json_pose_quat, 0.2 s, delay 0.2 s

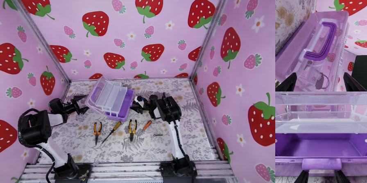R 427 -38 52, 24 96 -12, 97 -24 0, 45. L 408 274 149, 58 -81 -11, 41 17 90, 83. Camera -121 -100 900, 63 2 -78, -2 -100 -3
{"right": {"position": [0.427, -0.038, 0.052], "rotation": [0.407, -0.589, -0.462, -0.523], "gripper": 0.045}, "left": {"position": [0.408, 0.274, 0.149], "rotation": [0.664, 0.642, 0.378, 0.060], "gripper": 0.083}}

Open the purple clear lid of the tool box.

{"right": {"position": [0.429, -0.040, 0.052], "rotation": [0.400, -0.593, -0.458, -0.528], "gripper": 0.000}, "left": {"position": [0.421, 0.304, 0.144], "rotation": [0.613, 0.636, 0.437, 0.170], "gripper": 0.084}}
